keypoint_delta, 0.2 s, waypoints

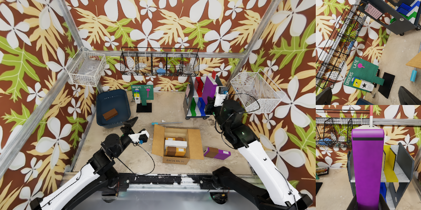R 279 495 448, -2 22 98, 100 0 2, 22. L -93 601 354, 54 8 84, 40 85 -34, 83. Camera 880, 1 77 63, 100 -1 0

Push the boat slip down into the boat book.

R500496521521496501477496500 L500500500502504498498496502
